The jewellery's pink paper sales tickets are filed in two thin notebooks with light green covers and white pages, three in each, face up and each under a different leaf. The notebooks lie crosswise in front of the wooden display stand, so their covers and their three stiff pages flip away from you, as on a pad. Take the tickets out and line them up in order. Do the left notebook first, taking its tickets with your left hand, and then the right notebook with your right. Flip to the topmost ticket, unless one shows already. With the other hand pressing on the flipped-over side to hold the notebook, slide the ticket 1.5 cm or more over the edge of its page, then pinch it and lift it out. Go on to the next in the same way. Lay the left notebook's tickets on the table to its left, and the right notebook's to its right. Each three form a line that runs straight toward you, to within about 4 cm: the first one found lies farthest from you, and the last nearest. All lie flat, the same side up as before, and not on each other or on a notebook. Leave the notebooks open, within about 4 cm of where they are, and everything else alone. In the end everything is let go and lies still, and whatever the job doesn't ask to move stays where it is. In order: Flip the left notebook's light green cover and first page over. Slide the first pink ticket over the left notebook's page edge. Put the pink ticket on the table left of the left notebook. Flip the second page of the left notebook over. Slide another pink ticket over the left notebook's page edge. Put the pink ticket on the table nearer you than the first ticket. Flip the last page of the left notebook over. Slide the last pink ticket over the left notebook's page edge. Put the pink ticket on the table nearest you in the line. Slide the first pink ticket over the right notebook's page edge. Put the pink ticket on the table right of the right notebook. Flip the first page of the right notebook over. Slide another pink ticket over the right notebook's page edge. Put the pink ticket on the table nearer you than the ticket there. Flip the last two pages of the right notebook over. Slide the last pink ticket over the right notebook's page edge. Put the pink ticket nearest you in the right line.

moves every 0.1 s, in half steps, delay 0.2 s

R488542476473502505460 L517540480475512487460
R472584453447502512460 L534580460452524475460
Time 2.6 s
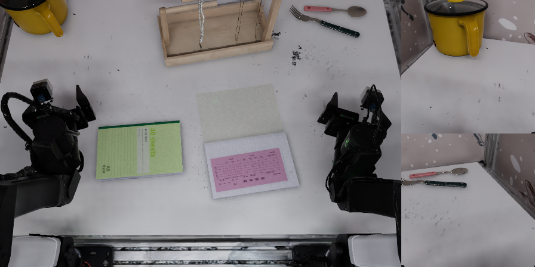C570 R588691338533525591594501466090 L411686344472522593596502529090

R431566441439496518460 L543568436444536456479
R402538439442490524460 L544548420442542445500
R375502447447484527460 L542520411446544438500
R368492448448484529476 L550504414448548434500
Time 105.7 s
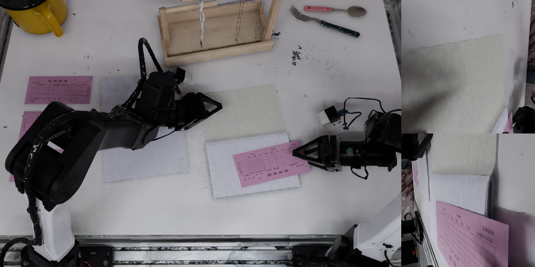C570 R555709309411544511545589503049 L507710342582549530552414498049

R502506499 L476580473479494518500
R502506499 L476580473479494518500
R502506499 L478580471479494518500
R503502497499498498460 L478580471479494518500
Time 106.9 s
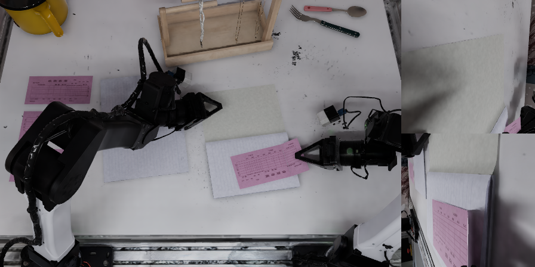C570 R555709309412546509547588505000 L507710342582549530552414498049

R515472514488522489500 L478580471479494518500
R507434496486532472500 L476580473479494518500
R496400474486536462500 L476580473479494518500
R493370480496530456500 L476580473479494518500
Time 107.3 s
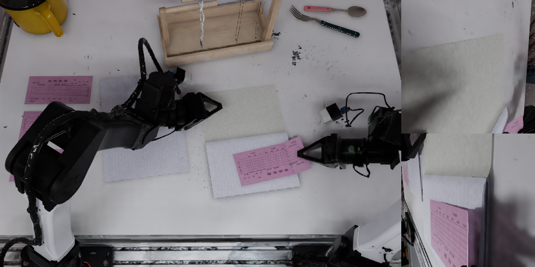C570 R557706310417554514555584501000 L507710342582549530552414498049

R493364492500524455500 L476580473479494518500
R509386529502516466500 L476580473479494518500
R525402563506510474500 L478580471479494518500
R551446593498508483500 L478580471479494518500
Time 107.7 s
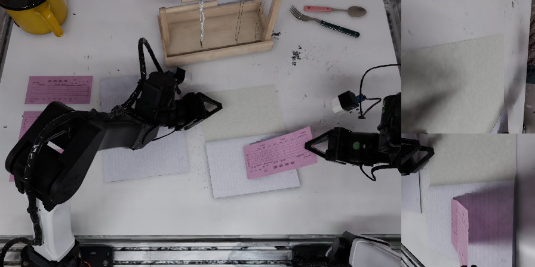C570 R556684310437572528576565504000 L507710342582549530552414498049

R567480606492506488500 L478580471479494518500
R580504614488506492500 L476580473479494518500
R588506617489504494500 L476580473479494518500
R585498620495502494500 L476580473479494518500
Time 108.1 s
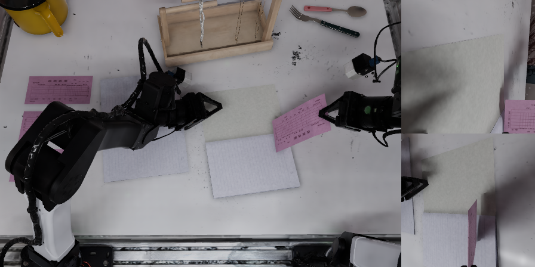C570 R564678325445578531582557501000 L507710342582549530552414498049

R579494619499502496500 L476580473479494518500
R578502599501498492500 L476580473479494518500
R578510581501496486500 L478580471479494518500
R591536553500494479500 L478580471479494518500
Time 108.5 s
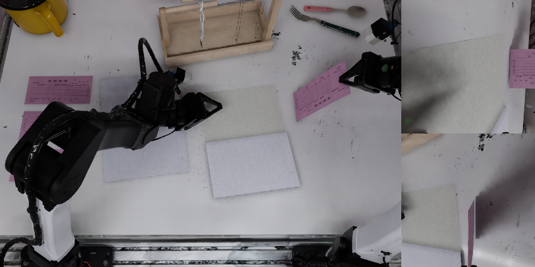C570 R580680350452582532586551498000 L507710342582549530552414498049

R602556536502494472500 L478580471479494518500
R598588516500496476500 L476580473479494518500
R591608511500498479500 L476580473479494518500
R562610505498498489500 L476580473479494518500
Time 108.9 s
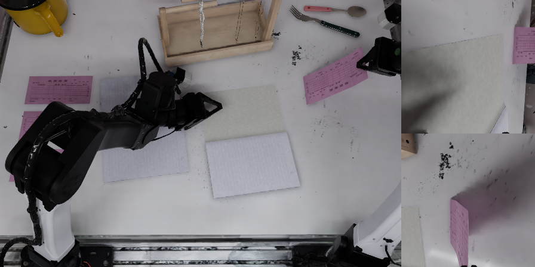C570 R592685357462587532592540499000 L507710342582549530552414498049

R537610497495498497500 L476580473479494518500
R519584494495498504500 L476580473479494518500
R508560493497498505500 L478580471479494518500
R506534498500498506500 L478580471479494518500
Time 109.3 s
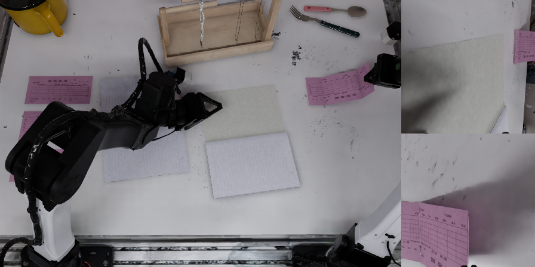C570 R602703356470591529595533497000 L507710342582549530552414498049

R503520497501498507500 L478580471479494518500
R502516499499498508500 L476580473479494518500
R500516494498500510500 L476580473479494518500
R498516494497500508500 L476580473479494518500
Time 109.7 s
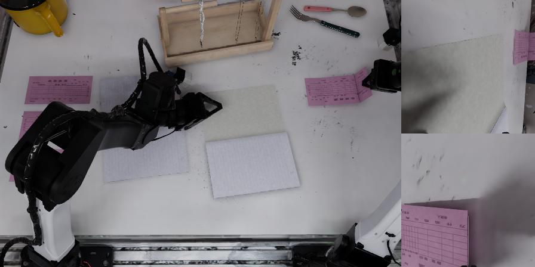C570 R603706356470591530595531498000 L507710342582549530552414498049

R498514494498500510500 L476580473479494518500
R496512495498498510500 L478580471479494518500
R495506497499498508500 L478580471479494518500
R493500498 L478580471479494518500
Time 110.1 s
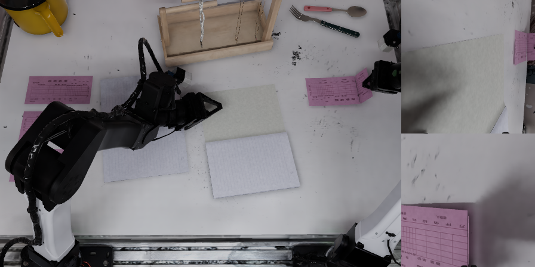C570 R603707356470591529595532498000 L507710342582549530552414498049

R492494499 L476580473479494518500
R494494500 L476580473479494518500
R497496500 L476580473479494518500
R498496501 L476580473479494518500
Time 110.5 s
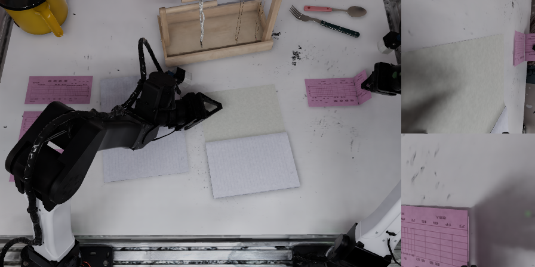C570 R603708356467590529593535498000 L507710342582549530552414498049

L476580473479494518500
R501496502 L478580471479494518500
R501496502 L478580471479494518500
R501496502 L476580473479494518500
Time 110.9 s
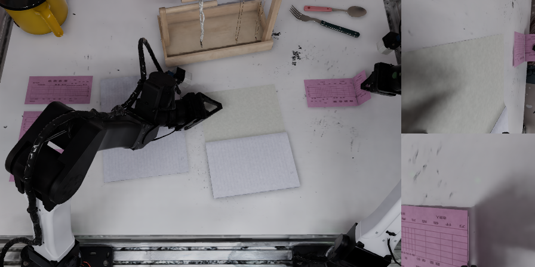C570 R602708355466590528593536498000 L507710342582549530552414498049

R501496502 L476580473479494518500
R503496503 L476580473479494518500
R503496503 L478580471479494518500
R503496503 L476580473479494518500
R503496503 L476580473479494518500
R501496502 L476580473479494518500
R501496502 L478580471479494518500
R503496503 L478580471479494518500
R501496502500500497540 L476580473479494518500
R501498502499500498540 L476580473479494518500
R500492494497502500536 L476580473479494518500
R501486492496502501511 L478580471479494518500
R493476492500500503506 L478580471479494518500
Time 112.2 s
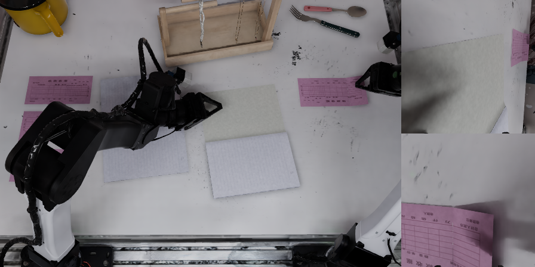C570 R603707356466590529593536498043 L507710342582549530552414498049

R490464498504500505500 L476580473479494518500
R466464479506498516500 L476580473479494518500
R445462461508496528500 L476580473479494518500
R417470419507494542500 L478580471479494518500
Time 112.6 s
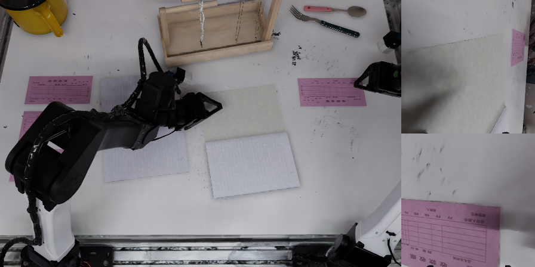C570 R602706355465589528593537498049 L507710342582549530552414498049

R399482389502494551500 L478580471479494518500
R392490372502494557500 L476580473479494518500
R390490373504494557500 L476580473479494518500
R392488372506494556500 L476580473479494518500
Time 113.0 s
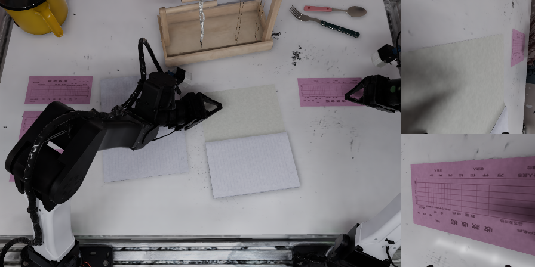C570 R591703341449582526585553498049 L507710342582549530552414498049

R395488372507494554500 L478580471479494518500
R400490375508494552500 L476580473479494518500
R404494374505496549500 L476580473479494518500
R417496389503496543500 L476580473479494518500
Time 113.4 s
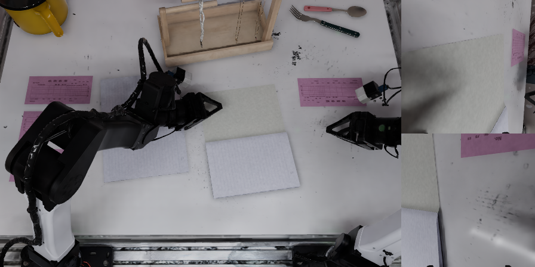C570 R575704319430567524569573499049 L507710342582549530552414498049

R426496402501498538500 L478580471479494518500
R440500433501494528500 L478580471479494518500
R446506449500492521500 L478580471479494518500
R453506467500488516500 L476580473479494518500
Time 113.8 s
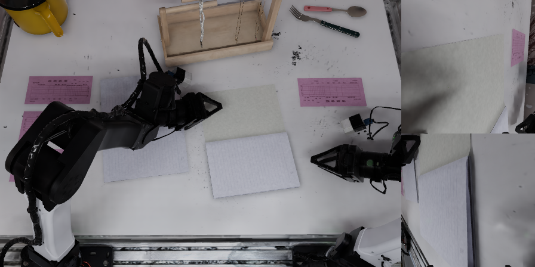C570 R564706302418553522554584499049 L507710342582549530552414498049

R454508471496486514500 L476580473479494518500
R465506478496490511500 L476580473479494518500
R475504480495496510500 L476580473479494518500
R481500482495500510500 L476580473479494518500
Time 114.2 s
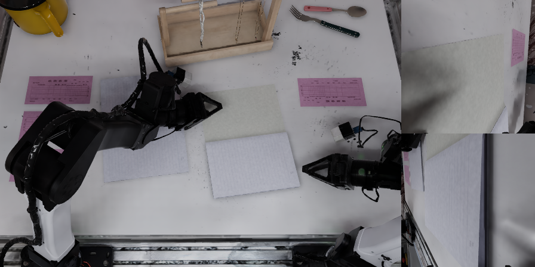C570 R558707298415549516551586503049 L507710342582549530552414498049

R483500483495500510500 L478580471479494518500
R483498486495500510500 L478580471479494518500
R483498486495500510500 L476580473479494518500
R485498486495500510500 L476580473479494518500
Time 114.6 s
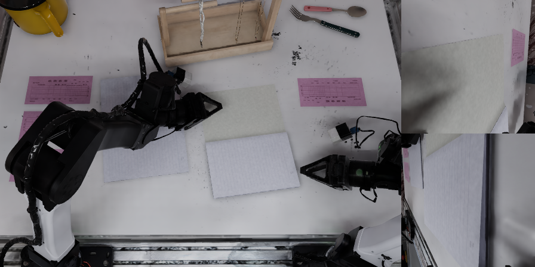C570 R558707298414549517550586503049 L507710342582549530552414498049

R491498492495500507500 L476580473479494518500
R495498494 L478580471479494518500
R496498495 L478580471479494518500
R499498496 L476580473479494518500
